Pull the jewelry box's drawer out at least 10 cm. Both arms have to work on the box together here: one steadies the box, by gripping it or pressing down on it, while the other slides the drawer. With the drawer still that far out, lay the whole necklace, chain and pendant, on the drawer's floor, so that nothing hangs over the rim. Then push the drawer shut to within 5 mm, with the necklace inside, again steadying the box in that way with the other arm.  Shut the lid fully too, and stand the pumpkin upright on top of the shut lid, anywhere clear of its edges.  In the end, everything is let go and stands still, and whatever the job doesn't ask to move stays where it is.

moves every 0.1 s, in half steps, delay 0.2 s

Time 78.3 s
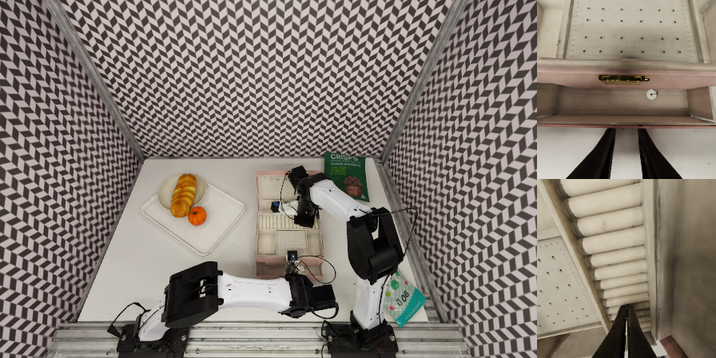C551 R528705362496600509519492598000 L516716316503582557600497499028

R507526495494502498500 L495516543508502506500
R507526495494502498500 L496516539506502508500
R508526494494502498500 L496518533506502508500
R507526495494502498500 L497518531505500507500
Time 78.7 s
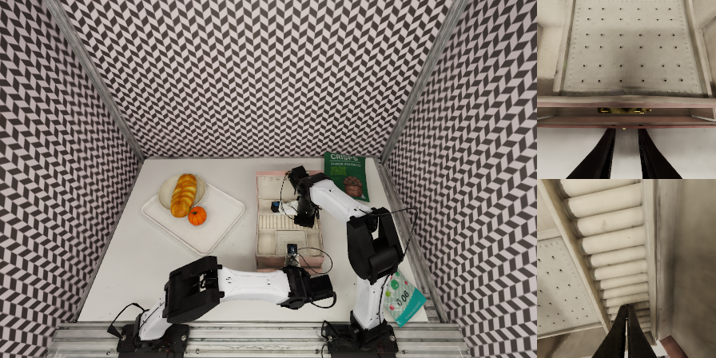C551 R528705362496600509519492598000 L516716322503581558600498497028

R507526495494502498500 L498518527505500507500
R507526495494502498500 L497518526505500507500
R507526495494502498500 L498516527503500505500
R507526495496502499500 L498516530503500505500
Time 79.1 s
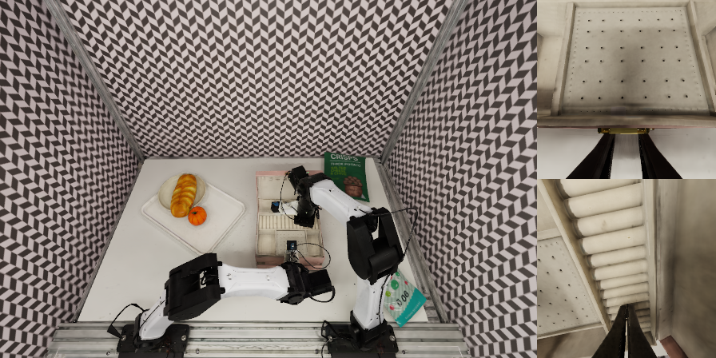C551 R528705362496600509519492598000 L515716325502581559600499497028

R507526495 L498516527503500505500
R507528495494502498500 L499516520503500505500
R507528495494502498500 L501516514
R507526495494502498500 L502516510
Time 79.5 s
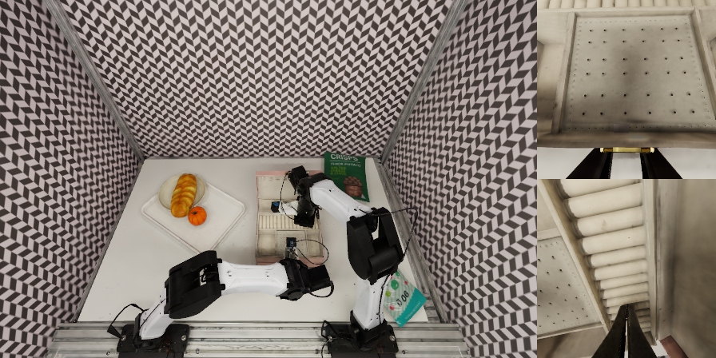C551 R528705362496600509519492598000 L514716327502580559600500497028

R508526494494502498500 L502516510
R507526495494502498500 L502516510
R507528495494502498500 L502512510
R507526495494502498500 L505502507
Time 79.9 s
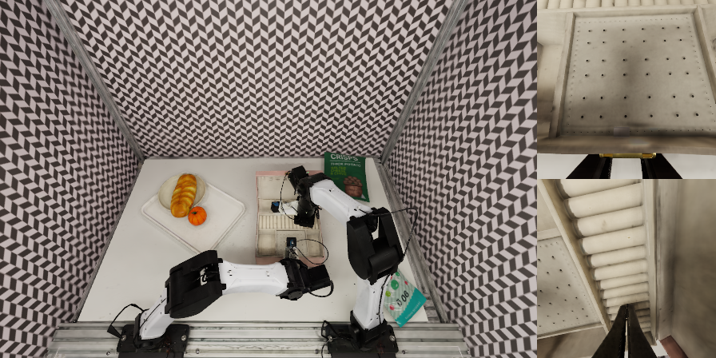C551 R528705362496600509519492598000 L514717328501580560600501496028

R507526495494502498500 L506494508
R507526495494502498500 L506494508
R507528495494502498500 L506494508
R510500485490502497500 L500488487503498500508
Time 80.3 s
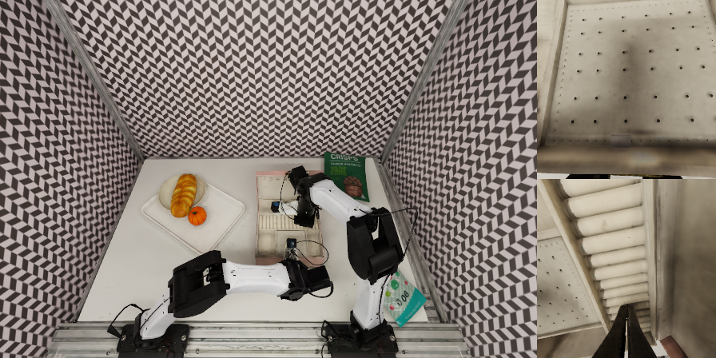C551 R528705362496600509519492598000 L514719328499580560600503496028

R514472477487502494500 L494486466500498503508
R526446485492502504514 L490482455502498504512
R537424497503500513509 L484484447500498506508
R540416505507500519506 L486486439
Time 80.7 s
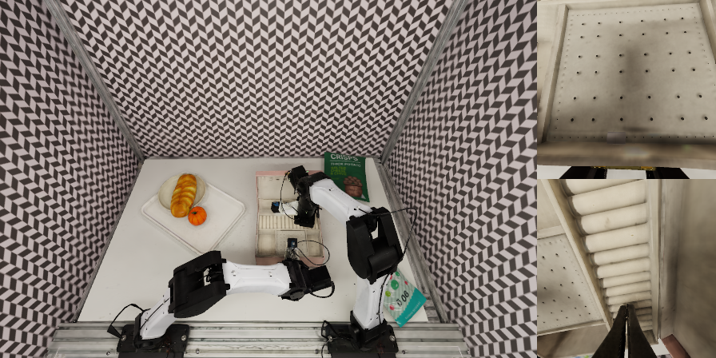C551 R529704362497600506519494598001 L515718328500580560600503497037

R549410504514496524512 L465478445496494505500
R553412502518492528514 L446468455496488505500
R561420499518490531508 L428458461498484506500
R540442492512490523500 L436462467498486506500
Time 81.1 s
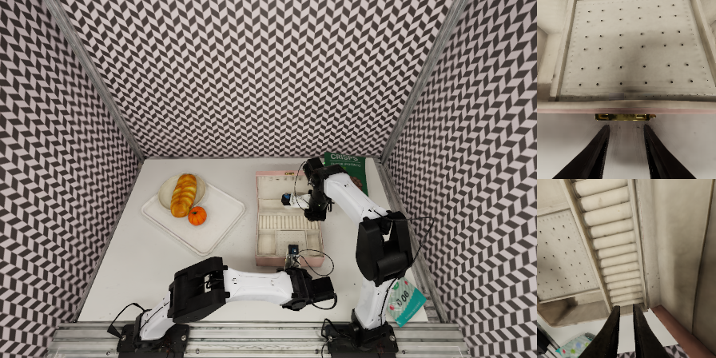C551 R537696363491599508521494597018 L514717322498579562600504498043

R533450491509488523515 L427458465498484506509
R530452492509486526515 L414458462496480507509
R541440495513486532508 L396452460496476507505
R534440497514490527500 L413456464495480506500
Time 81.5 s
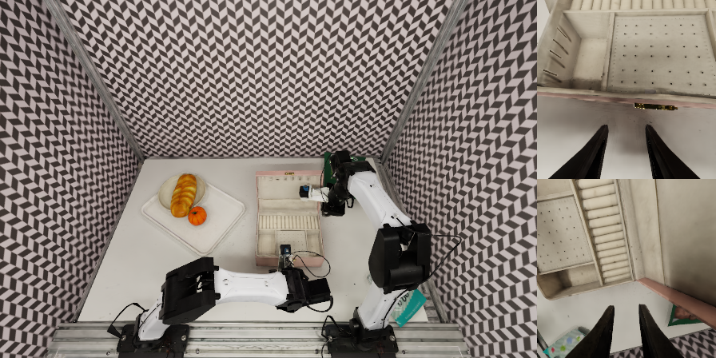C551 R547688364480597514521491597033 L507712321493578562600505505049

R518432523521488528519 L411454470497478503505
R503428547524486531519 L405456473497474503505
R499428564527486533510 L394456474497472503500
R495450571521490528512 L393454491499468502506
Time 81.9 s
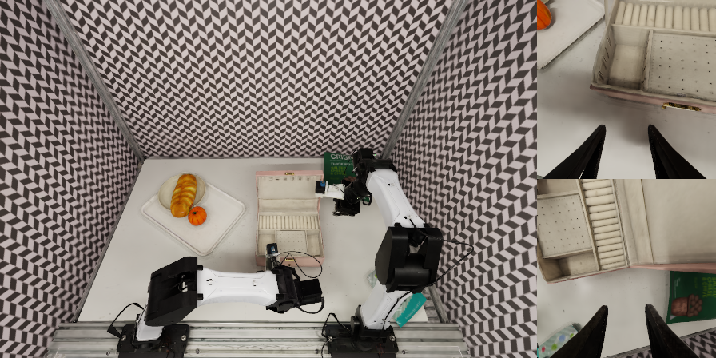C551 R555683366469593518520488597050 L498706319487578561599504516055

R485472568513492522512 L390458507498466499506
R476478560510492519507 L396466515497468500500
R459478549508494515500 L400474529497470503506
R444478536507496511500 L408482535497474503505
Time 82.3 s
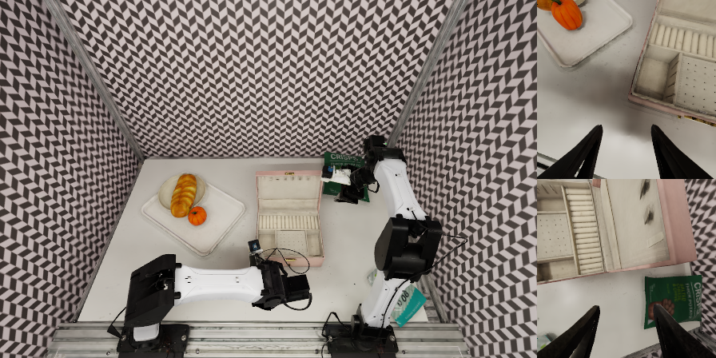C551 R557677379459587526519480596067 L487700320482578560596500529062

R433478533506498508500 L409488544498476506500
R448480524505500507500 L431492523498484506500
R462476518512500510491 L441492526497488503505
R470470511520500514491 L443494533496488502505
